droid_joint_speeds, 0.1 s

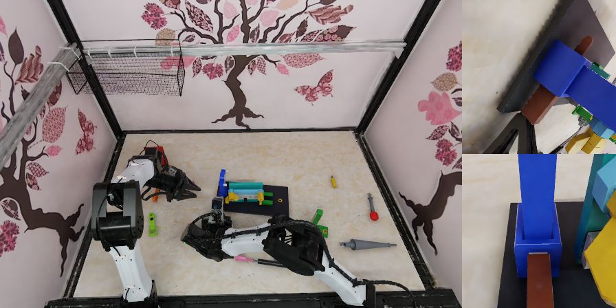R joints 68 137 88 -11 66 57, 322 94 27, 93 -15 -34, -15 -99 2, 2. L joints 2 113 79 -55 52 -27, 365 184 93, 4 -79 -62, 47 -53 71, 23. Camera -126 64 894, 64 -1 -77, -3 -100 0

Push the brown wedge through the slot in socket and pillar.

[0.20, -0.05, 0.03, -0.49, 0.06, 0.42, 0.98, 0.02, -0.18, -0.21, 0.20, -0.26, 0.18, 0.74]
